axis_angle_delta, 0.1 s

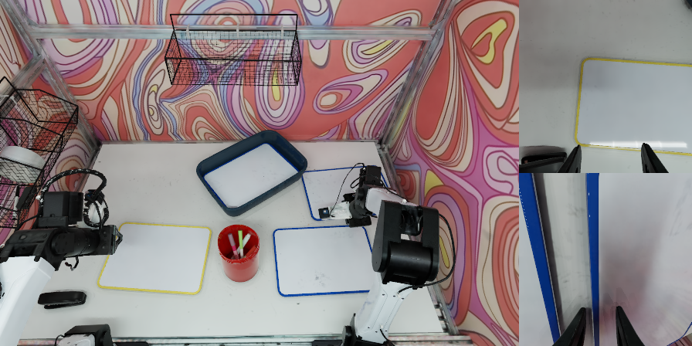R 396 -367 18, 36 4 -93, 93 10 36, 29. L 238 309 172, 49 0 -87, 1 -100 0, 52. Camera -120 -74 868, 63 0 -77, -1 -100 0

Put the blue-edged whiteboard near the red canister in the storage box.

right position: 1.6 0.3 -0.2; rotation: 0.66 -0.73 0.17 0.6; gripper: 3.0
left position: 0.0 0.0 0.0; rotation: 0.44 0.30 -0.85 0.1; gripper: 5.2
